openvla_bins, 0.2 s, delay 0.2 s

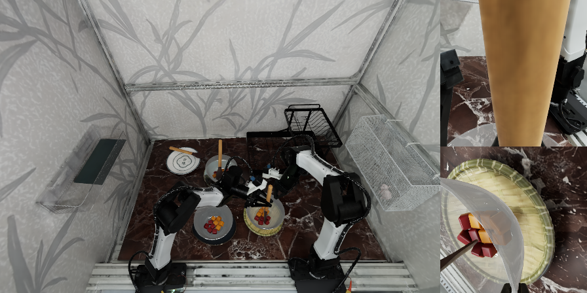R 256 225 866, -33 81 48, 68 -15 72, 5. L 200 231 783, 91 34 -23, -40 57 -72, 17. Camera 904, -4 -66 -75

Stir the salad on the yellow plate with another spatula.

128 128 128 128 128 128 4 128 128 128 127 128 128 0
